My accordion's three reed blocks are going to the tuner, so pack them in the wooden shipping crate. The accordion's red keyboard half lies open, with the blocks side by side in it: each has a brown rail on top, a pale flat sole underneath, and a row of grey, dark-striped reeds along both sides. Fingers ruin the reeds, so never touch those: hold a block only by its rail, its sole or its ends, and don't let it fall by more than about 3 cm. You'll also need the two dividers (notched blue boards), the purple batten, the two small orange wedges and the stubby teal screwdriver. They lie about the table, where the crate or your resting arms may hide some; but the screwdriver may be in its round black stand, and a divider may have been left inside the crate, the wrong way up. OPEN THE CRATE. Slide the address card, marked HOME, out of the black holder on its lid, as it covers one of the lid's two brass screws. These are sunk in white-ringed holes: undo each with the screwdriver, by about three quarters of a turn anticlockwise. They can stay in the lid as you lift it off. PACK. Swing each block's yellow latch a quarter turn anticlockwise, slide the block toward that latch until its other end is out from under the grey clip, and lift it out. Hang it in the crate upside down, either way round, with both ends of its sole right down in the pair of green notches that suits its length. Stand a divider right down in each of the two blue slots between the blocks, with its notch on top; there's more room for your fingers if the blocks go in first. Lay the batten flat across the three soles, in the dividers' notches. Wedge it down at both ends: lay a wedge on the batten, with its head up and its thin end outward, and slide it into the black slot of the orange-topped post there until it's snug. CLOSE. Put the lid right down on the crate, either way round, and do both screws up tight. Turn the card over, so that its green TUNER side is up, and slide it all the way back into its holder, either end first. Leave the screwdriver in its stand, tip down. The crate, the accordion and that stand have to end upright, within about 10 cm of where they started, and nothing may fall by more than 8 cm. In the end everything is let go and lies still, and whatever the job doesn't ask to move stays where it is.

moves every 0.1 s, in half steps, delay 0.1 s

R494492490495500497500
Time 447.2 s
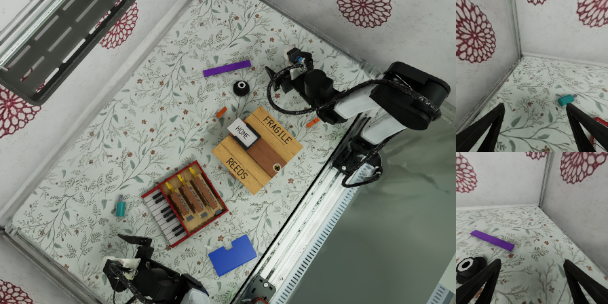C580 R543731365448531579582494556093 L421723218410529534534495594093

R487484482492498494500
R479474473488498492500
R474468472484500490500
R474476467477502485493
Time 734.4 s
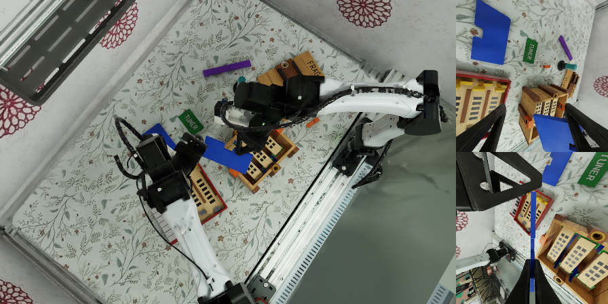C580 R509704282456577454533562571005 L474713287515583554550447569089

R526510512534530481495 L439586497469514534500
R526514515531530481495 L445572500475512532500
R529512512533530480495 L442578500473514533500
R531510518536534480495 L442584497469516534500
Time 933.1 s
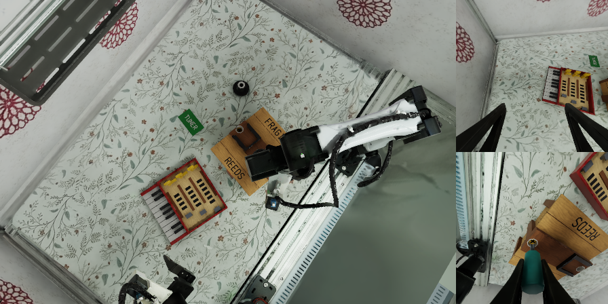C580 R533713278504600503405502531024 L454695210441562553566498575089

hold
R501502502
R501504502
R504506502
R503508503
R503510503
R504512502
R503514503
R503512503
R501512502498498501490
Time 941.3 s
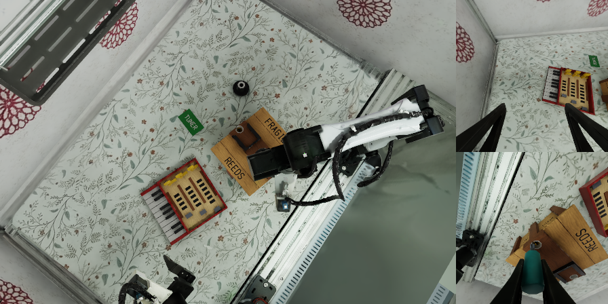C580 R534713276504600501401504511024 L454695210441562553566498575089

R485502505505494503490
R485502505505498503490
R485502505
R487502503
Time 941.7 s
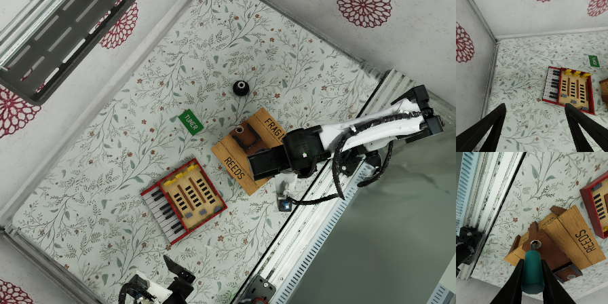C580 R534713277504600502400503508024 L454695210441562553566498575089

R491502502
R496500501
hold
hold
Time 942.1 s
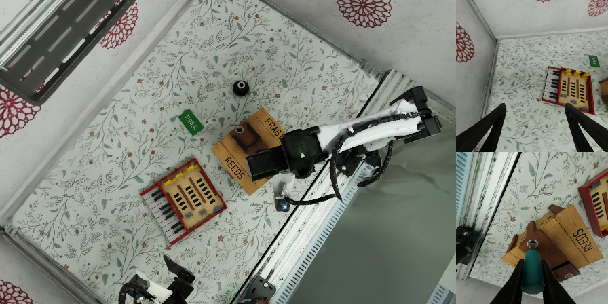C580 R532713277503600504400502508024 L454695210441562553566498575089

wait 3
R500502500
R501504502499502498490
R501506502499504498490
R503508503
R504510502
R504512502
R507514502
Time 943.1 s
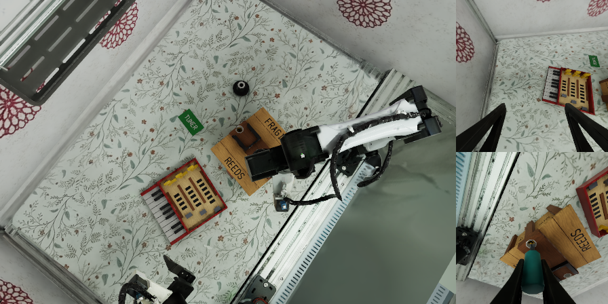C580 R532713277501600503400501507024 L454695210441562553566498575089

R508516503
R508516503
R508514503500500497490
R508514503
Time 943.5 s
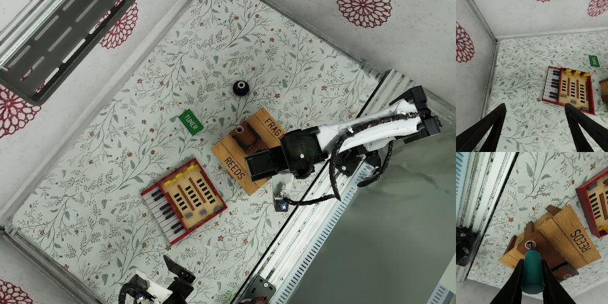C580 R531714277501600503400501507024 L454695210441562553566498575089

R511516504502498496490
R511514504500496497490
R510514502500496497490
R508512503500502497490
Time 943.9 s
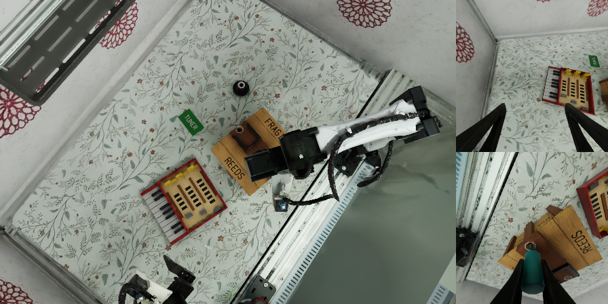C580 R531715277501600503400501507024 L454695210441562553566498575089

R507510502500508497490
R507510502500514497490
R507512502500518497490
R507514502500508497490
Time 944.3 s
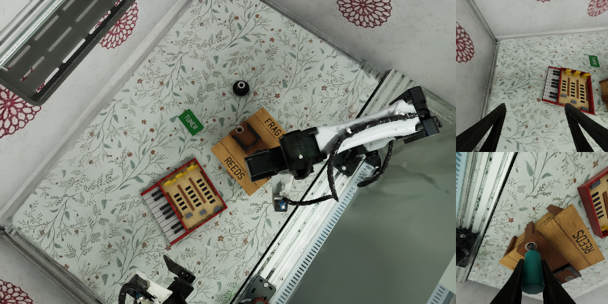C580 R532715277502600503400501510024 L454695210441562553566498575089

R507516502500498497490
R507514502
R507512502
R507510502
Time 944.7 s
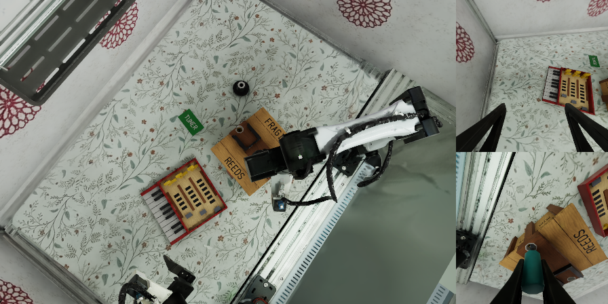C580 R532716277502600503401501511024 L454695210441562553566498575089

R507510502
R507510502
R507508502
R506504500
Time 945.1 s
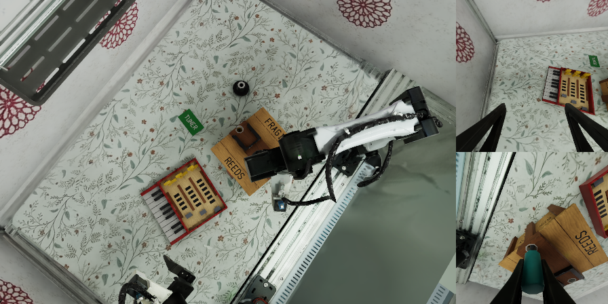C580 R532716277502600504401502510024 L454695210441562553566498575089

R506504500
R506504500
R504504502
R504504502
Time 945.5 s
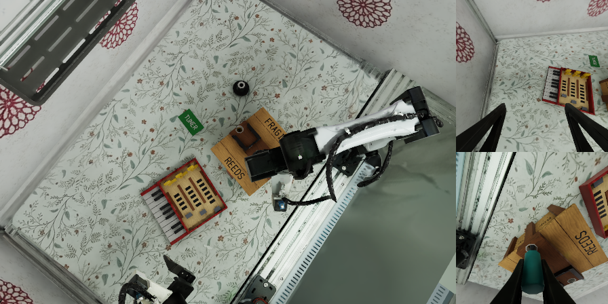C580 R532716277502600503400501510024 L454695210441562553566498575089

R504504502
R504502502
R504502502
R504502502
R504502502
R504506502
R504510502
R504510502500544497490
R504510502499590496490
R504510502499628496490
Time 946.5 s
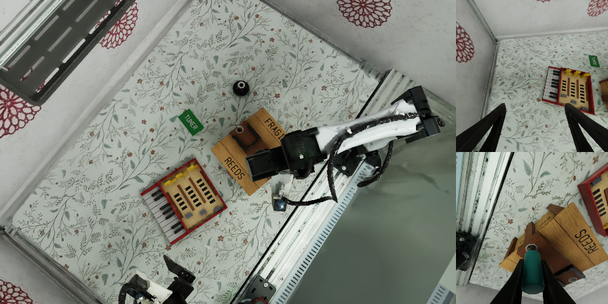C580 R532716277501600503402501517024 L454695210441562553566498575089

R503510500498648494490
R503510500498658494490
R500510500498664494490
R500510500499666496490
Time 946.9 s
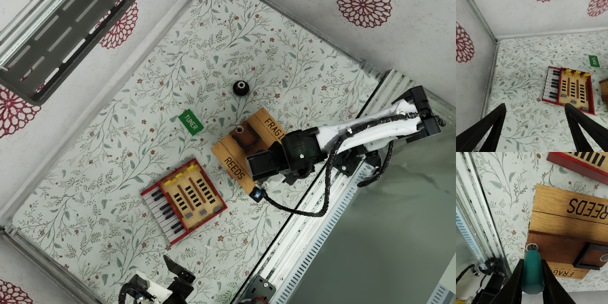C580 R535717278503600500433502574024 L454695210441562553566498575089

R500510500499668496490
R502510499499668496490
R502508499498668494490
R502508499498668494490
